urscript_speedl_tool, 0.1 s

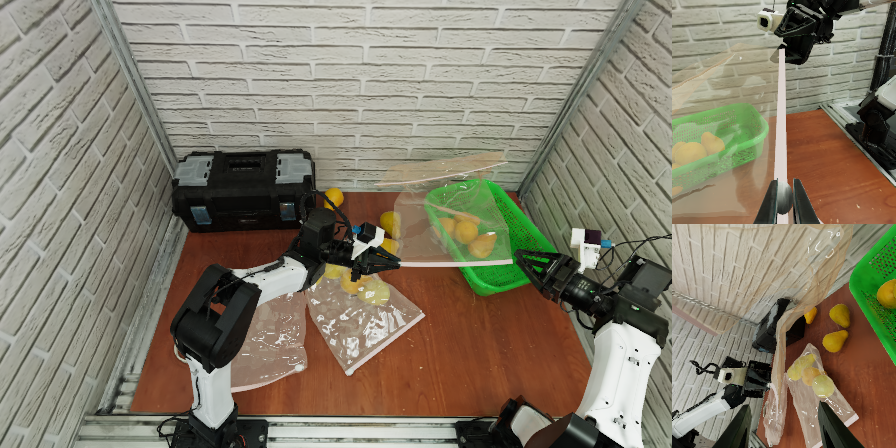R 378 591 388, -64 18 75, 46 87 19, 49. L 134 665 428, 98 6 -17, -18 6 -98, 10. Camera 895, 1 78 63, 100 -1 0

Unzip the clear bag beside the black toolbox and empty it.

speedl(in_tool([0.026, -0.004, 0.039, -0.05, 0.11, 0.00]), a=5) # right
rq_move(119) # right
speedl(in_tool([0.000, 0.000, 0.000, 0.00, 0.00, 0.00]), a=5) # left
rq_move(255) # left
